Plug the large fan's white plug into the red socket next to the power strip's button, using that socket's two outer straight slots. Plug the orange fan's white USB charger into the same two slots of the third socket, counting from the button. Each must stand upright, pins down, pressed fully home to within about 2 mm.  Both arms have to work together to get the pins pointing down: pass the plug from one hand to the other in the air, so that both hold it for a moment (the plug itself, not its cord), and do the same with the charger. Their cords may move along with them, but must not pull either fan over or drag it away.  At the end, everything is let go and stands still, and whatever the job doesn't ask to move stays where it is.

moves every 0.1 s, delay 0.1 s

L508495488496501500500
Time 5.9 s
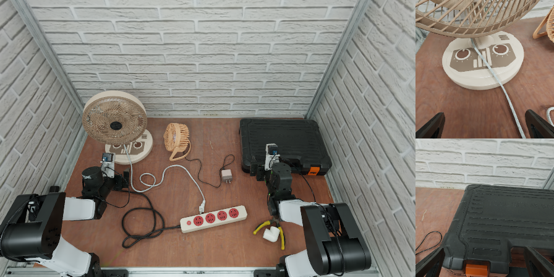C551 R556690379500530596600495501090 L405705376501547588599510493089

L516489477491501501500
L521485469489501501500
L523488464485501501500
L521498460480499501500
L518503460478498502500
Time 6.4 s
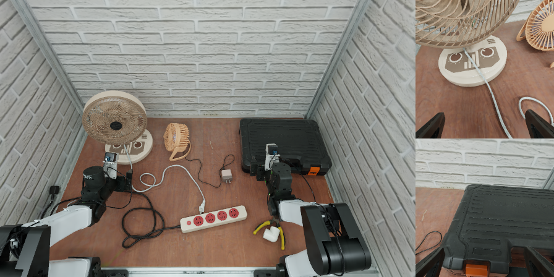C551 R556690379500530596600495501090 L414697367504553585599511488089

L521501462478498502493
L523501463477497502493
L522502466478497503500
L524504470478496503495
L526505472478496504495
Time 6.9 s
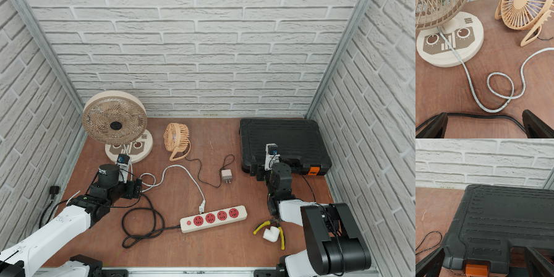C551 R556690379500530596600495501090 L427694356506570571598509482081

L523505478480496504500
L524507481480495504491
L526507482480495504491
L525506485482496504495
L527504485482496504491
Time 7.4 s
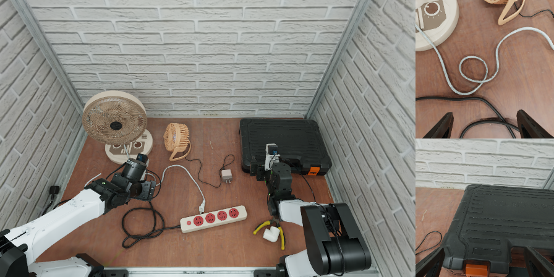C551 R556690379500530596600495501090 L442695351506585552597507478070

L528504484481496505491
L527504485483497504495
L528505484482497504491
L529505481480498504491
L529504483481498504495
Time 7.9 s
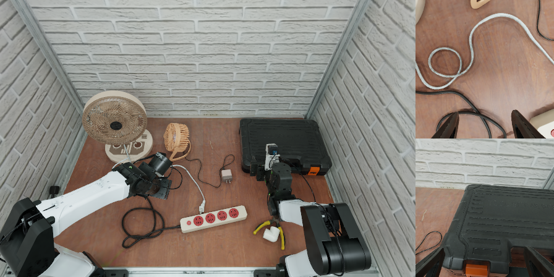C551 R556690379500530596600495501090 L456696348502594535597506477053

L531505481480499504491
L530505478479499504491
L527505479480499504495
L528505477479499505491
L529505476477500505491
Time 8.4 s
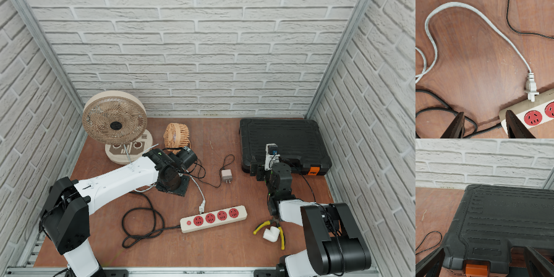C551 R556690379500530596600495501090 L472697346502598517597502475041

L526504477479500505495
L524508475480500506494
L519511473482500506494
L518511475484499506500
L511510478486499506500
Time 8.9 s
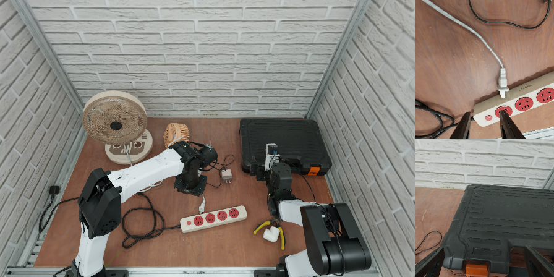C551 R556690379500530596600495501090 L486700343502600499596498473031

L505510480489499506500
L500510482492499505500
L499511483494499505500
L499511485495499505500
L499514486495499505500
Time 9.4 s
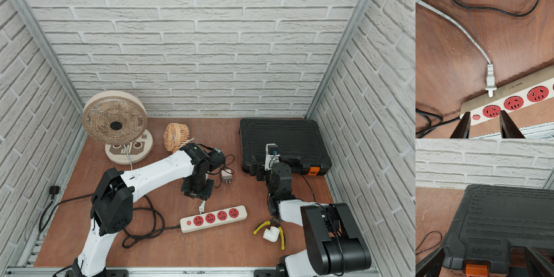C551 R556690379500530596600495501090 L490702340501600494596498473031

L499515488495499505500
L498515488495499505500
L498515488496499505500
L497512488496499504500
L496510490496499504500
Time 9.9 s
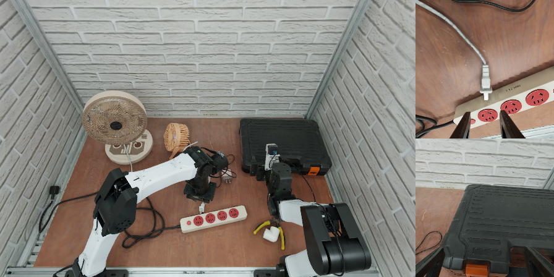C551 R556690379500530596600495501090 L492705338500600494596498473031

L495508491496499504500
L494507492496499505500
L494507491496500505500
L493507491496500505500
L494505491496500505500
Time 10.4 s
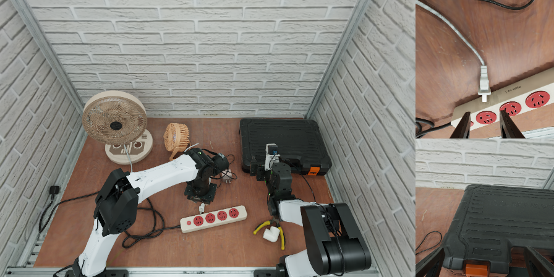C551 R556690379500530596600495501090 L492707338500600493596498474031

L494503493497500504500
L495501495498500502500
L498499498
hold
hold
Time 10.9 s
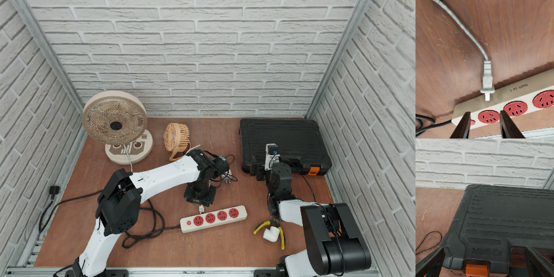C551 R556690379500530596600495501090 L491708336497599490596501474031

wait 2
L503507503
L506514505500500497500
L508519506501501497500
L509519507501501497500
L508518507501501497500
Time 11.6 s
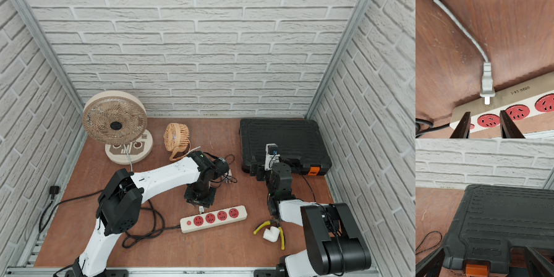C551 R556690379500530596600495501090 L491711336497599490597500474031

L507515506501501497500
L505514504
L505514504
L505514504
L502510503500501499500
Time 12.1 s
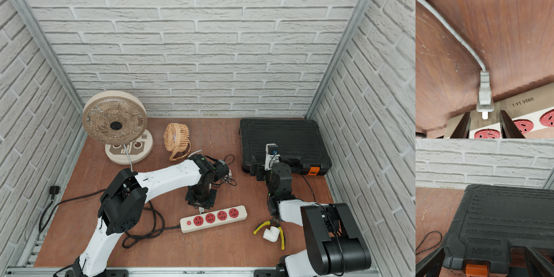C551 R556690379500530596600495501090 L492715336498599490597499474031

L499507501499501501500
L499505501
L500505501
L500504501
L500504501
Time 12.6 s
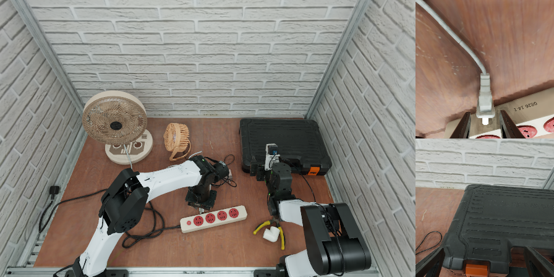C551 R556690379500530596600495501090 L492716336498599489597500474031

L500503502
L500503502
L500503502
L501501502
L501499502
L501498502
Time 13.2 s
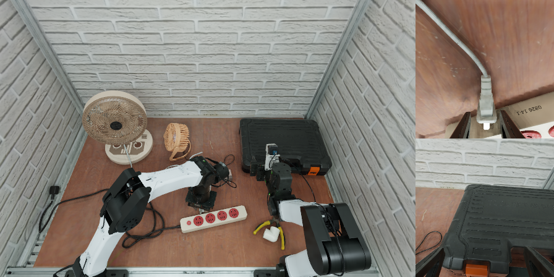C551 R556690379500530596600495501090 L491717336496599488596500473031

L501498502
L502498501
L502498501
hold
hold
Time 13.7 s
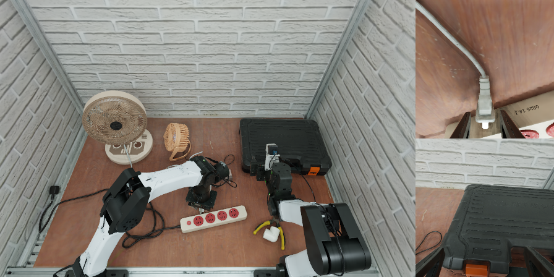C551 R556690379500530596600495501090 L492717336497599489596500473031

hold
hold
L499500500500500500469
L499500500500500500469
L499501500500500500482
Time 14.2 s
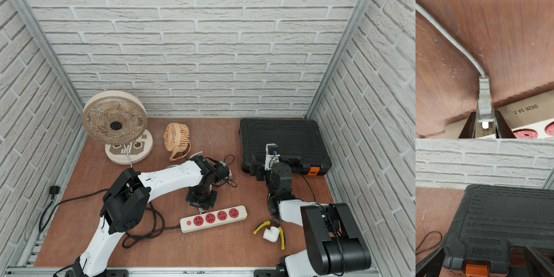C551 R556690379500530596600495501090 L492716336497599489596500473019

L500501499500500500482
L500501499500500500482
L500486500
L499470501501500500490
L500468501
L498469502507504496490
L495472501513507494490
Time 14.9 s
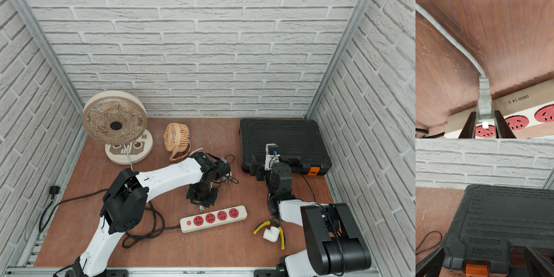C551 R556690379500530596600495501090 L492712337497599489596499472019

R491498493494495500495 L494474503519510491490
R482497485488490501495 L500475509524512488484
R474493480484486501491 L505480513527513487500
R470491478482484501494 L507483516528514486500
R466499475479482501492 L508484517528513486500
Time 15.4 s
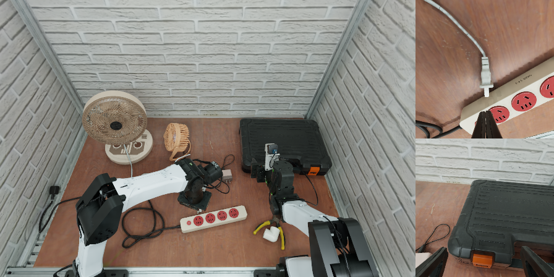C551 R551686375492538592599496510079 L487707334505600508591498460000

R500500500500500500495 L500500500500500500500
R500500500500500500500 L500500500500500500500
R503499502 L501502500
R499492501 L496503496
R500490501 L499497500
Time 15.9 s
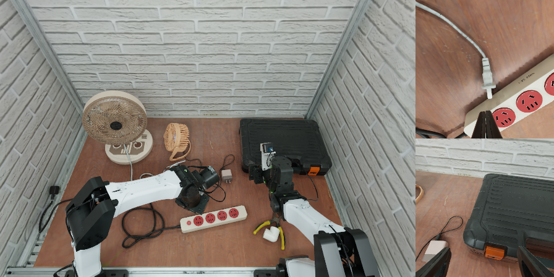C551 R548688373487544589599498515075 L486708334506599511590499456000

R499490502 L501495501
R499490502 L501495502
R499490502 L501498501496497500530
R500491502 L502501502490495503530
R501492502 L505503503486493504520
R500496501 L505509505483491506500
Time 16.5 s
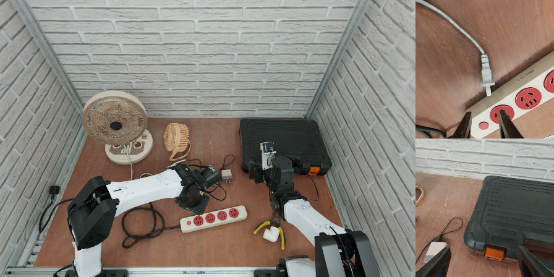C551 R548686374487542590599497515075 L488707335506600506590497457029

L499517501485492506500
L497519497488494505500
L496515495492496504500
L499513496495497502500
L501512499497498501500
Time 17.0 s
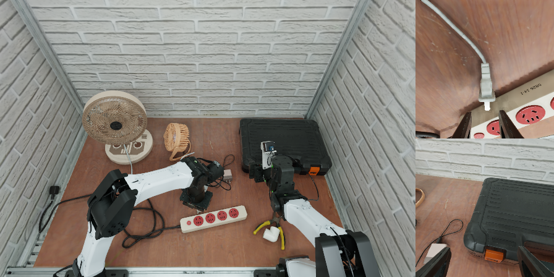C551 R548686374487542590599497515075 L488713335500600494593498463029

L502513499498498501500
L502515499
L502516499
L503513501499499500500
L505511503500499499500
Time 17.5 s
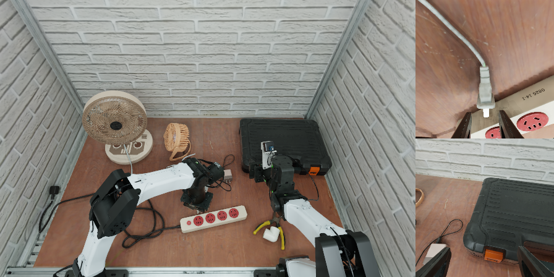C551 R548686374488542590599497515075 L489715335500600493593497464029

L504509502
L503509501
L501509500
L500509499
L500509499
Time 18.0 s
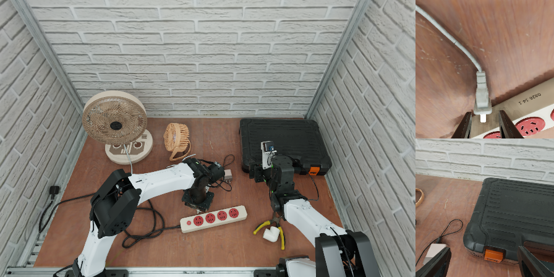C551 R548686374488542590599497515075 L490715336502600495593496464029

L500509498
L499508499
L499505499
hold
hold
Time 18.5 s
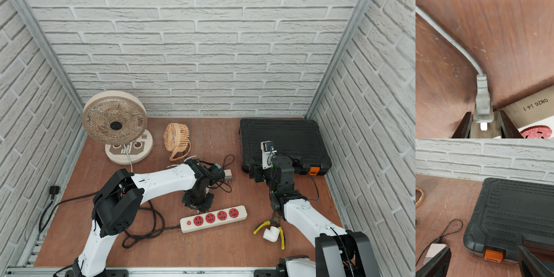C551 R548686374488542590599497515075 L490717336501600493593497465029

hold
L499499501500499499500
L498499503
L498499503500498498500
L499499505
L498498504
L499496504
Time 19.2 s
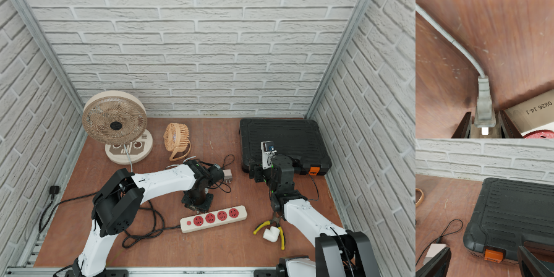C551 R548686374488542590599497515075 L489718336502600492594496466029

L500496503
L500495504
L500495504
L500495503
L500496502
L501496501
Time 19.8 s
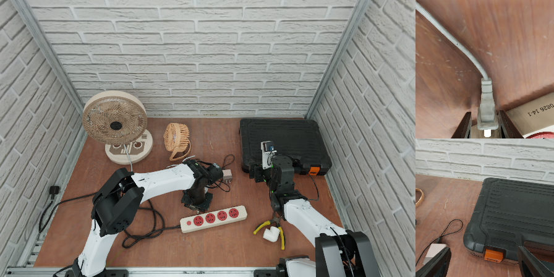C551 R548686374488542590599497515075 L489719336502600492594496466029

L501496501
L501496501
L501496501
L501496501
L501496501
L501497501
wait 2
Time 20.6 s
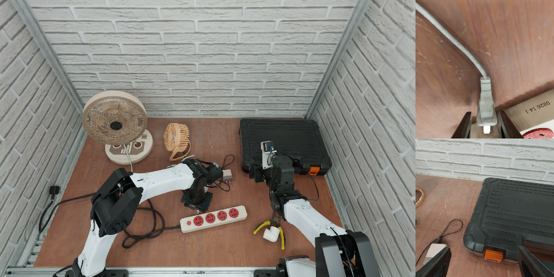C551 R548686374488542590599497515075 L489718336503600493594495466029

hold
L500500500499500500471
L500500500499500500471
L500500500499500500482
L500500500500500500482
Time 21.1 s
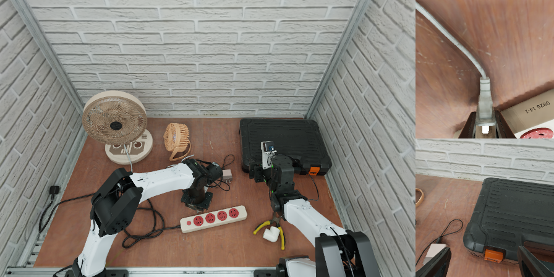C551 R548686374488542590599497515075 L489718336503600493594495467019

L500500500500500500482
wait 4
R500500500500500500461 L499485500
R500500500500500500461 L499470500502500498490
R500500500500500500480 L499470500
L498470500507503496490
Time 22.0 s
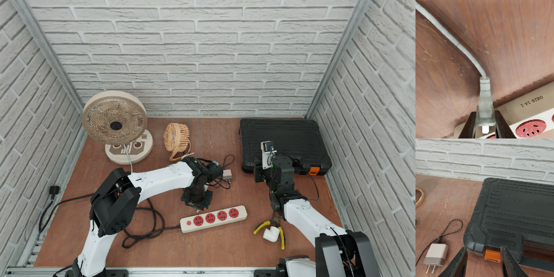C551 R548686374488542590599497515036 L489712337505600494594494467019

L497475500512506495490
L496483500517509494490
L497490503521511493490
R492495494496495500500 L502494507524512491490
R483489487491491500500 L507496510525512490490
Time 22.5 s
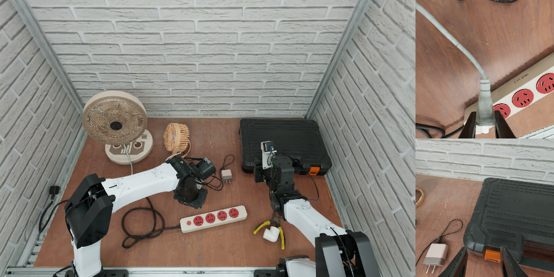C551 R548686374488542590599497515036 L485704336512599508591492459019

R476488481486487501500 L509494512527512489490
R470489479483484501500 L511492514528512488490
R469500474479482500500 L512489515528513488490
R469510470476482500500 L513487516529513487490
R469510467475482500500 L513486516529512487490
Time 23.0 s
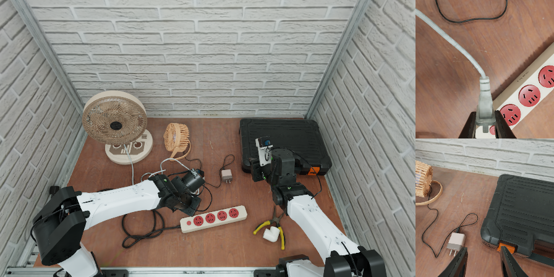C551 R540680368474555579595502530036 L483704337526592530583494445019

R468507467476482500500 L512486515529512487490
R468505467476481500500 L512483516530512486490
R469508466475481500500 L512481517530511486490
R470510465474481500500 L512479517530511485490
R470509464474482500500 L513476517530511485490
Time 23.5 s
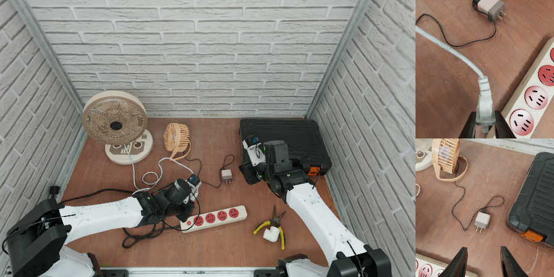C551 R529679359460572557588511546036 L482703338542577548574502433019

R471507464475482500500 L513475516531511484490
R471505463475482501500 L512473515531511484490
R472504463475482501500 L511471516531511483490
R472502462475482501500 L511467515531511483490
R471502461475481501500 L512465513531512482490
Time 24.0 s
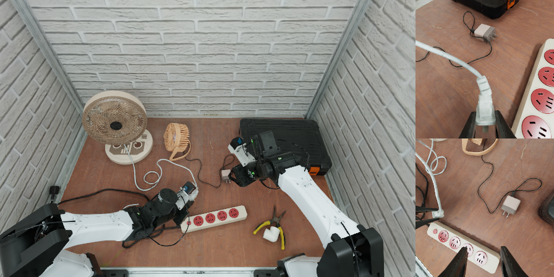C551 R519679351452583529578525558036 L482702341556556560566513426019

R471501461475482501500 L512467510531513482490
R467505466478485501500 L510471507529512484490
R465507471482489501500 L509471505527511485490
R467508476486492501500 L509468503525510485490
R476504483489496501500 L508469502520508487490
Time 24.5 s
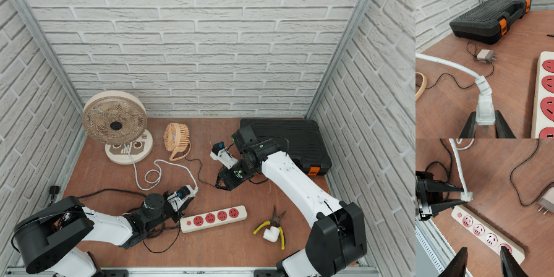C551 R506682342450586504566536565036 L483700344569533564559524423019

R481503490492498502500 L506473500515506490490
R482503493494500502500 L505477498511504492490
R481503494495500502500 L503484497508503494490
R482504495495500501500 L501489497506502496490
R485504496495500501500 L501492497505502497490
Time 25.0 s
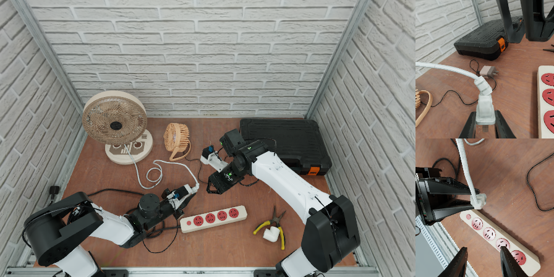C551 R500683340449586500565539565036 L484694344574523564558528423019

R487504497495500500500 L501494498504502497490
R487503497496500500500 L501494499503501497490
R487502497497500500500 L501494500503500497490
R489502498 L500494500
R493502498 L500497500
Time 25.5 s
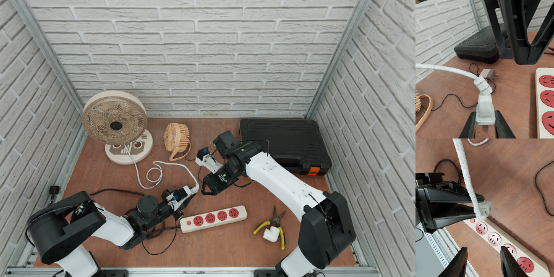C551 R496684339448586499565540565036 L485693344575518563557529423019

R495502499497500500500
R497501498497500500500
R497502498497499499500 L500502500
R497502497497499499500 L500502500
R497502497496499499500 L500502500
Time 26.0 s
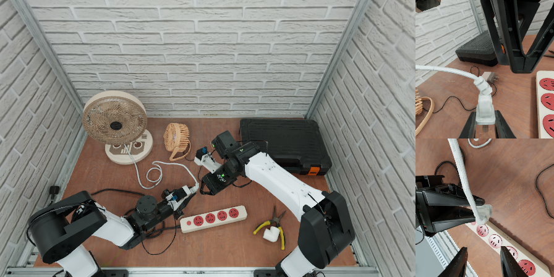C551 R496684340448585500565540565036 L485692344575517563557529424019

R498501496497500499500 L499502500
R499500496 L499502501
R500500496 L499502501
R501499497
R500499499
